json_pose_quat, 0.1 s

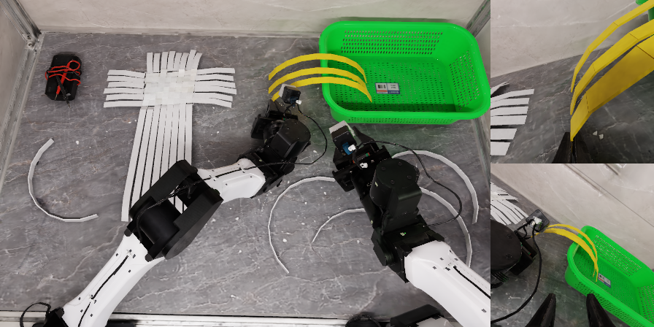R 361 -208 170, 94 18 -28, 30 -83 48, 28. L 520 -75 32, 96 5 -26, -3 -96 -27, 1. Camera 4 -2 859, 40 -1 -92, 0 -100 1
{"right": {"position": [0.361, -0.208, 0.170], "rotation": [0.098, 0.750, 0.277, 0.592], "gripper": 0.028}, "left": {"position": [0.520, -0.075, 0.032], "rotation": [0.100, -0.789, 0.092, -0.599], "gripper": 0.001}}

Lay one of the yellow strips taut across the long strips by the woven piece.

{"right": {"position": [0.361, -0.208, 0.171], "rotation": [0.098, 0.750, 0.277, 0.593]}, "left": {"position": [0.506, -0.055, 0.067], "rotation": [0.106, -0.813, 0.098, -0.564], "gripper": 0.000}}
